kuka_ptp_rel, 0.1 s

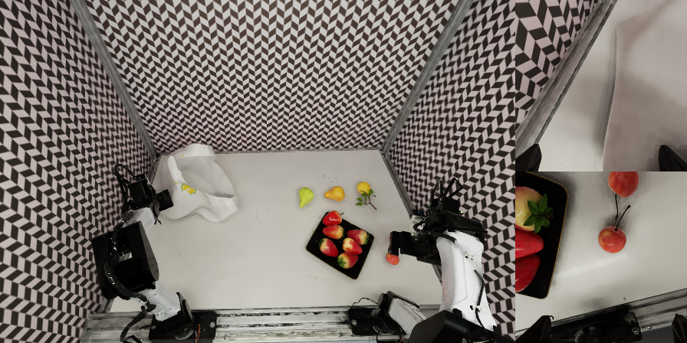R joints -28 60 55 -76 -1 -12, 155 -383 154, 12 -6 -99, -29 -96 3, 90. L joints 22 95 52 0 -1 -1, 405 471 97, 66 28 -70, 40 -92 1, 89. Camera -108 65 889, 63 0 -77, -2 -100 -2

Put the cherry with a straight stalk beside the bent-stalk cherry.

R: PTP_REL {A1 0.00, A2 0.26, A3 0.12, A4 -0.24, A5 -0.28, A6 0.46}
R: GRIP(90.8)
L: PTP_REL {A1 0.20, A2 -1.52, A3 -0.77, A4 -0.68, A5 0.16, A6 0.08}
L: GRIP(90.2)
